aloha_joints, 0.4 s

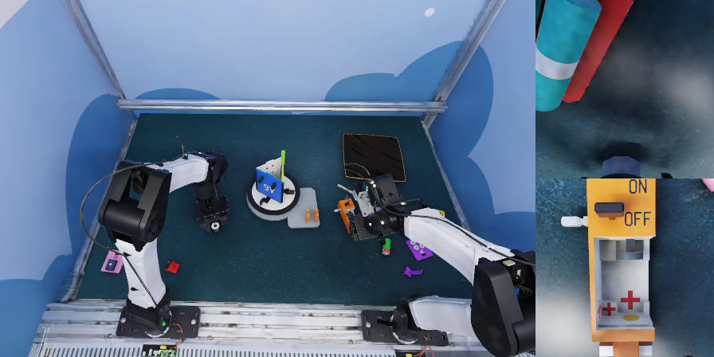R joints 17 75 37 -32 0 1, 255 -233 57, 33 9 -94, 26 -97 0, 57. L joints -18 112 69 -59 9 -37, 266 195 19, -25 -8 -97, 35 -94 -1, 35. Camera -123 27 847, 57 2 -82, 2 -100 0
[-0.306, 1.951, 1.204, -1.038, 0.155, -0.640, 0.37, 0.302, 1.304, 0.649, -0.565, 0.002, 0.010, 0.61]

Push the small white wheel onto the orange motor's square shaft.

[-0.306, 1.951, 1.204, -1.038, 0.155, -0.640, 0.11, 0.302, 1.304, 0.649, -0.565, 0.002, 0.010, 0.62]
